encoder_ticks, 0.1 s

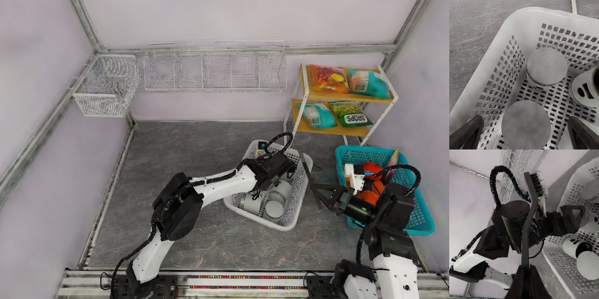R joints -17 32 29 -17 -68 49, 213 -209 267, 61 78 -12, 23 -32 -92, 8. L joints -56 124 101 -37 -34 -42, 373 -74 116, 68 -4 -73, -8 -100 -2, 89. Camera -120 39 852, 63 2 -78, 1 -100 -2
1854,2413,2376,1854,1279,2605,8,1411,3455,3199,1623,1662,1570,89

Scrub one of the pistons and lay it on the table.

1854,2413,2376,1854,1279,2605,0,1412,3462,3152,1673,1684,1572,88
